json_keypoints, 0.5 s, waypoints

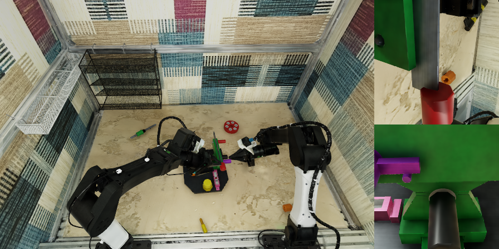R 349 -143 58, -6 96 -27, 100 5 -2, 0. L 249 -41 164, 4 -84 -54, 4 -54 84, 44. Camera -147 70 872, 65 -2 -76, -4 -100 -1
{"right": {"points": [355.8, -258.6, 90.2, 339.2, -143.8, 58.0, 359.2, -142.7, 57.6]}, "left": {"points": [244.3, 59.8, 229.6, 250.0, -58.2, 191.2, 247.6, -23.2, 137.3]}}

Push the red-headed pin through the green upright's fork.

{"right": {"points": [357.2, -247.9, 91.2, 341.2, -132.9, 59.1, 361.1, -131.9, 59.0]}, "left": {"points": [244.3, 59.8, 229.6, 250.0, -58.3, 191.3, 247.6, -23.1, 137.1]}}
